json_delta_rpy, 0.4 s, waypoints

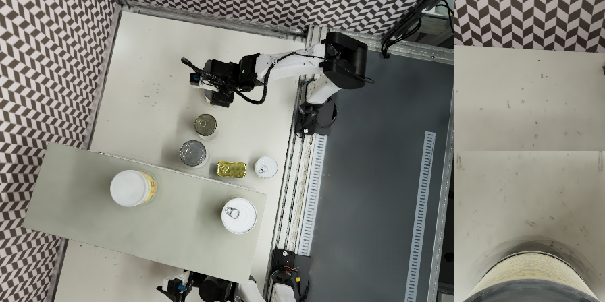R 335 -282 60, 43 4 -90, 8 -100 -1, 74. L 379 316 120, 98 9 -16, 9 -100 0, 95. Camera 232 4 1038, 3 -9 -100, -98 -18 -1

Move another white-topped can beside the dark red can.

{"right": {"position": {"x": -8.4, "y": -3.3, "z": -12.6}, "rotation": {"roll": -0.8, "pitch": 1.7, "yaw": -1.0}, "grip": 0.35}, "left": {"position": {"x": 0.0, "y": 0.1, "z": 0.2}, "rotation": {"roll": 0.0, "pitch": -0.1, "yaw": 0.0}}}
